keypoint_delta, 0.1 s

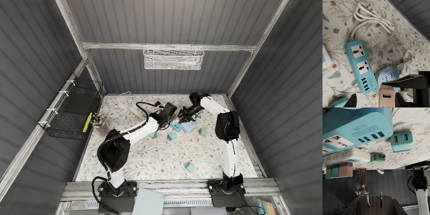R 132 766 511, -75 62 -24, 27 -4 -96, 39. L 64 712 504, 25 71 66, 78 -55 29, 47. Camera 887, 1 78 63, 100 -1 0

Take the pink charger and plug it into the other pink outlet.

R499503499508495460487498536 L505502498516492497511502499
